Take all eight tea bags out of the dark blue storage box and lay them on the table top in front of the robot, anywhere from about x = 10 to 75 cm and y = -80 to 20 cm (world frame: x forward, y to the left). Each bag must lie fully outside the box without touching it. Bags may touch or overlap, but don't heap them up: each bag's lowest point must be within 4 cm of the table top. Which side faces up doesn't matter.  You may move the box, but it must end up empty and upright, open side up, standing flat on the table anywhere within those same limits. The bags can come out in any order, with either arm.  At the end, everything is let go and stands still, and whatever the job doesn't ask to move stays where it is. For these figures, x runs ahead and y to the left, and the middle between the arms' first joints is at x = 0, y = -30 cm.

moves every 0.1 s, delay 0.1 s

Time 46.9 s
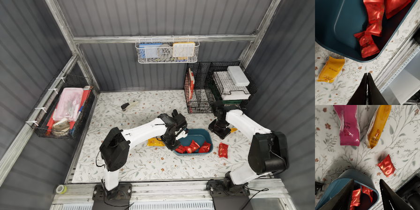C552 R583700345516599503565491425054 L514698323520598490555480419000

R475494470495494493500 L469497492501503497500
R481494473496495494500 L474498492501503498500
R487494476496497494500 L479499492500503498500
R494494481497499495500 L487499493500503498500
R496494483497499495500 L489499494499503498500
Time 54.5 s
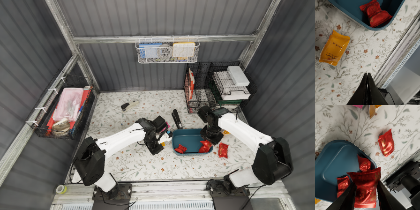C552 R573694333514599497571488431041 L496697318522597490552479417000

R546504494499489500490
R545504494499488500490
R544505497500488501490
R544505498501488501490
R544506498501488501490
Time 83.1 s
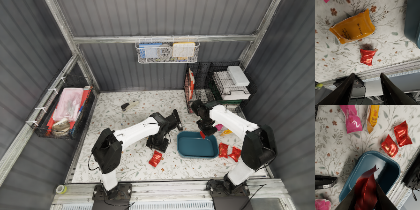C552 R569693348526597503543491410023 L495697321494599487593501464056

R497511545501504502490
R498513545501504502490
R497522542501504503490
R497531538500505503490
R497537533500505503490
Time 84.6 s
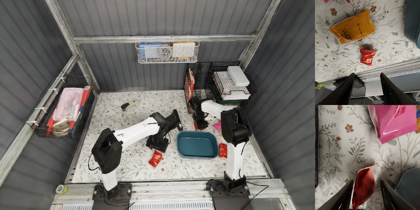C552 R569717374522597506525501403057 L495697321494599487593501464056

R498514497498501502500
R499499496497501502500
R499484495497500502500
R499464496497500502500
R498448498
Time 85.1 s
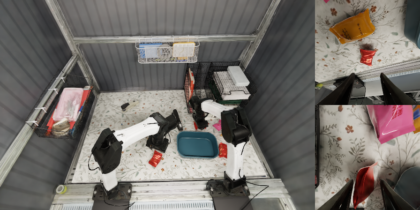C552 R569715374522597505525499403057 L495697321494599487593501464056

R498444497
R499448493
R501469490497500502500
R501488489496500501500
R500499490496500501500
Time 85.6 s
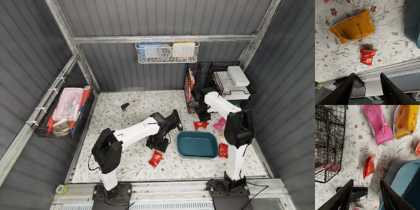C552 R569697375522597506525501403057 L495697321494599487593501464056

R499501494497500502500
R498501497
R498500498
R497500499
R497500499
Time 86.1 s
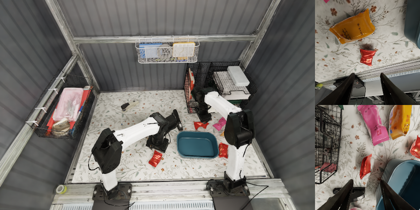C552 R570697374522597504525498403057 L495697321494599487593501464056

R497501500
R497501500
R497501500
R497501500
R497501500
R497500500
R498500500
hold
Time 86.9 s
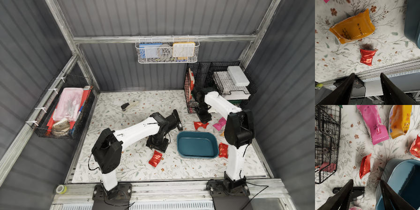C552 R569697373521598503525498403057 L495697321494599487593501464056

hold
hold
hold
hold
hold
hold
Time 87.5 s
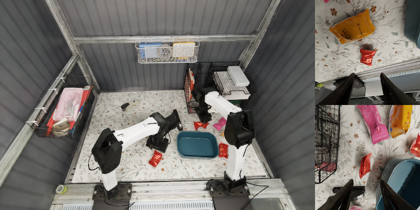C552 R569697373520598503524498403057 L495697321494599487593501464056

hold
hold
hold
hold
hold
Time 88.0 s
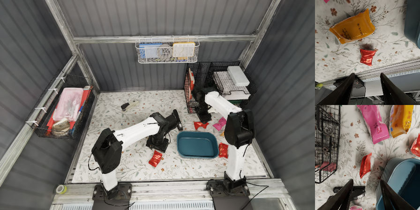C552 R569697373520598503524499403057 L495697321494599487593501464056

hold
hold
hold
hold
hold
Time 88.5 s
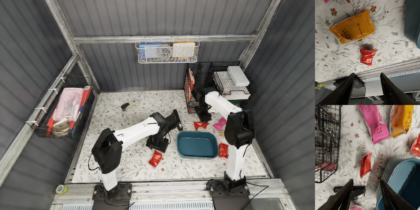C552 R569697374520598504524499403057 L495697321494599487593501464056

done
